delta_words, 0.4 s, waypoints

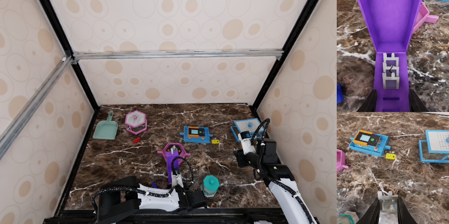R 325 728 402, -17 69 70, 98 2 22, 25. L 31 866 300, -7 71 70, 99 -1 11, 43. Camera 907, -1 74 67, 100 1 0

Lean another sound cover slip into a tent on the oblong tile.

R right 34 up 21 away 19 tipaway 3 ccw 6 tipleft 1 close 3 L left 3 up 8 away 4 tipaway 3 ccw 1 tipleft 1 close 1
